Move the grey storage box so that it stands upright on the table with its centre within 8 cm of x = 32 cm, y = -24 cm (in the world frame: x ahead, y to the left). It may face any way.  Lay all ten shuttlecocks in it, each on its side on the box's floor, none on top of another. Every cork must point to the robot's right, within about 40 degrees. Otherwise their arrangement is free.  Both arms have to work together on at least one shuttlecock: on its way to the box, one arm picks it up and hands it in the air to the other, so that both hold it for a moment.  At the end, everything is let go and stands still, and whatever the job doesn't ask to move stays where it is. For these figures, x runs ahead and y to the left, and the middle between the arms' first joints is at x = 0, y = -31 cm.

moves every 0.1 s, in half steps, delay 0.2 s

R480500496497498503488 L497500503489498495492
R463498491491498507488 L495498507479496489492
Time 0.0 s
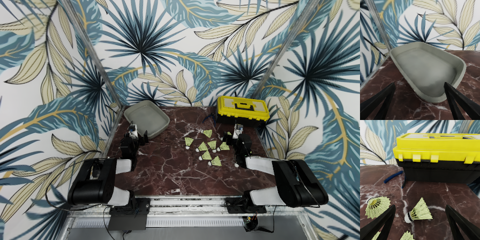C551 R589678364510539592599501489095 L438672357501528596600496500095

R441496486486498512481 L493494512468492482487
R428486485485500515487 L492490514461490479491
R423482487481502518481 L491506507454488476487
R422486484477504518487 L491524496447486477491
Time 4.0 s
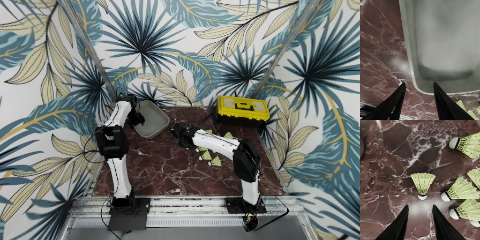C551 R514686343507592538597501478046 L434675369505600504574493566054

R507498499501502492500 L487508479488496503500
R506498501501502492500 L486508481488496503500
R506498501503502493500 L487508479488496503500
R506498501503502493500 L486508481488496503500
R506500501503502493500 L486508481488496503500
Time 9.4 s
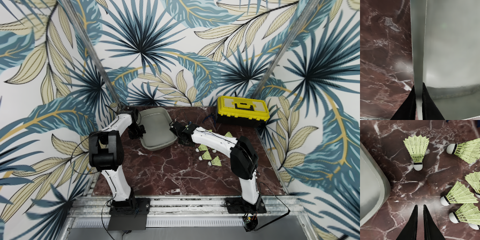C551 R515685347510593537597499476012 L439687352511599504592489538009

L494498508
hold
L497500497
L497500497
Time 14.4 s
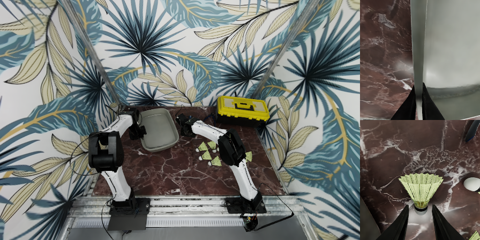C551 R518700371509591539598499481045 L440687353511599504592488538009

R501524503
R501524503
R503524503
R504522502498500499467
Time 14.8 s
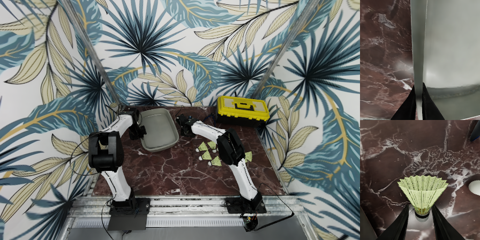C551 R518703372509591540598499481045 L440687353511599504592488538009

R503516499498500499467
R501512498499500502482
R501512498499500502486
R501512498499500502486
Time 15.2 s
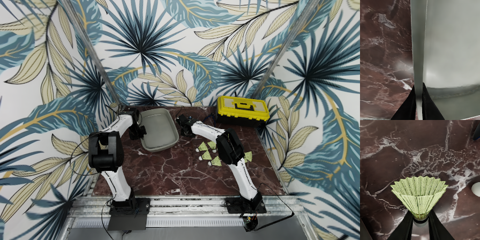C551 R518704373509591539598499481027 L440687353511599504592488538009

R502512496500500500486
R502488496
R502464494
R503434493
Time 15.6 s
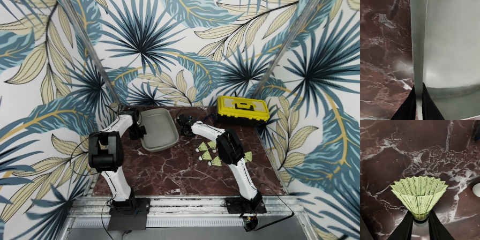C551 R518703373508591540598500481027 L440687353511599504592488538009

R502406496
R500402500
R502392496500498504490 L505500489499506502492
R506386492499498508490 L509500478497510503492
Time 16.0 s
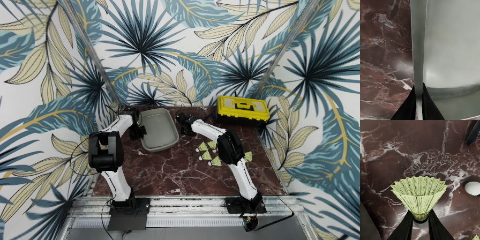C551 R517696373509592538598498481027 L440687353511599504592488538009

R504398491499498508490 L508502477497510503492
R503394488498496514490 L517502455496522505492
R503396484496494520490 L529502432492536508492
R498398473492490529490 L541500409491550511492
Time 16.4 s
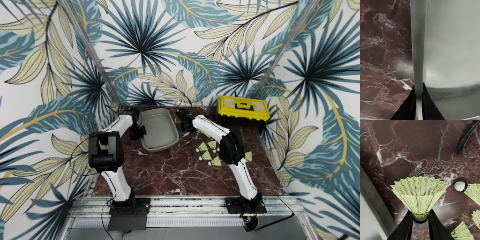C551 R517686373505593536598501482027 L441687351511599505592489537009

R494396469493488536490 L547500396487560514491
R492412473495488533490 L532502416488552512491
R488428462495488533490 L528506414488548512491
R485444452493486532490 L528510410488546512491
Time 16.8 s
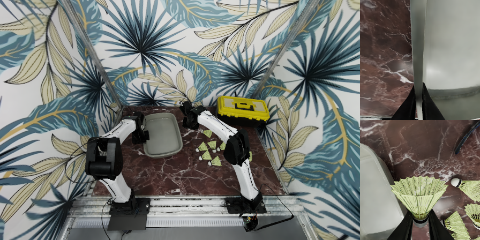C551 R517675370491594532598515485027 L449687341508600502598492519010

R485456452492486529490 L527512407488544512491
R478448449495484537490 L528514410489544511491
R471442446499484543490 L522520418490540509491
R473444436497482547490 L514520426490536509490
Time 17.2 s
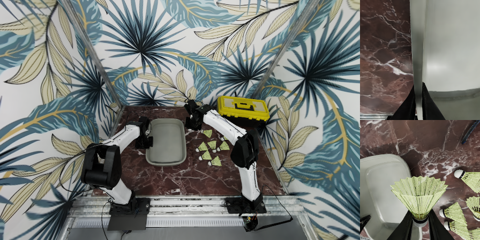C551 R516674363480595524597523489027 L454687333506600501600494506010

R468442438500480552490 L511518433490532509490
R462446440501478553490 L502514449490526509530
R461450438501478555490 L494512458490522509530
R462452442502478551490 L496476468490516502522
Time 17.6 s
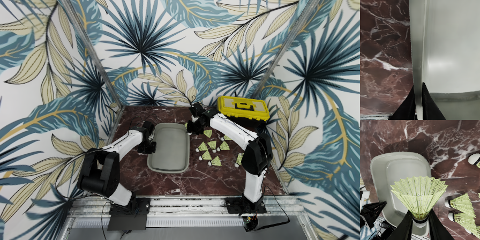C551 R514671351459590515590542493027 L456690326501600499600499495028

R462452447503478549490 L514440482494510489500
R467452460505482544490 L523424486496508483500
R468452458505480544490 L532406492499502467540
R469454454505480544490 L538398488498498454540
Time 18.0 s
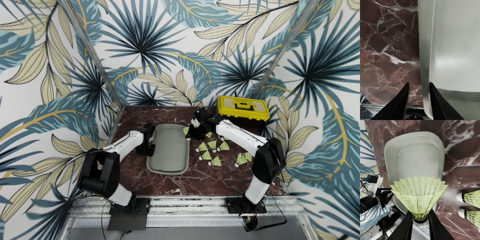C551 R510669342443582508582558498027 L454685325494600497599505492049

R473456460505482539490 L539412484497498451521
R474454459508482538490 L559416490496496444500
R474452459507482540490 L579418493494496437500
R479456463508484536490 L581426498495498439500
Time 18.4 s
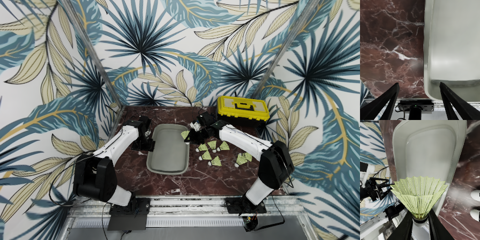C551 R508669336433574502574567501027 L454675326503600497600497496079

R480456476508488527490 L593432507496496438500
R482456490510492522490 L603442509491494435500
R486458496511494515490 L598450509491494440500
R491462496508496512490 L607450515493494436500
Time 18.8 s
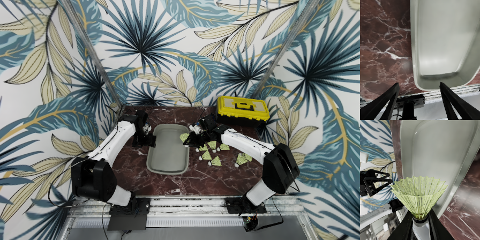C551 R507667331426567499567574504027 L461666329521598498598479499079

R493466495508496512490 L614446518491494433500
R493466495506496511490 L608448518494496437500
R493466495508496512490 L615446521493498434500
R494466493507496509490 L619442522494498432500
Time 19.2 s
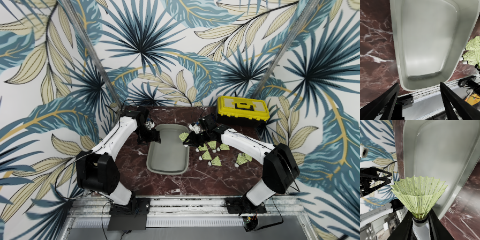C551 R506667332425566499566575504027 L471663334539592496592461506079

R494466493507496509490 L610442523495500435500
R494466493507496509490 L607440524495500435500
R494468493507496509490 L602438522496500438500
R494466493507496509490 L598436520495502439500
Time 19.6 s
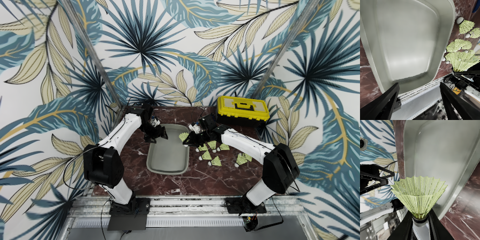C551 R506667332425566499566575505027 L480661338553585494585448510079

R494466493507496509490 L591436517498504445500
R495466496507496509490 L580438512499504447500
R495466496507496509490 L570440508499504452500
R493466495507496509490 L563442505498506454500
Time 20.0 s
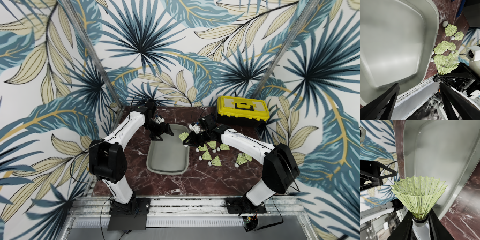C551 R506667332425566499566575505027 L488659342564576493576437514079

R494466493507496509490 L559444504499506456500
R494466493507496509490 L558446503500506459500
R494466493507496509490 L556444500500508459500
R494468493507496509490 L556444500500508459500
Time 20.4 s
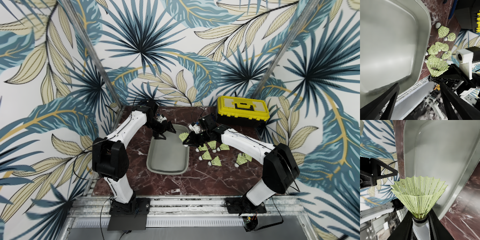C551 R506667332425566499566575505027 L491658343568573493573433516079

R495466496507496509490 L550446500501508461500
R495470496507498509490 L543448497502508464500
R497474497508498508490 L539448495502508466500
R495476496506498507490 L535450493503508467500
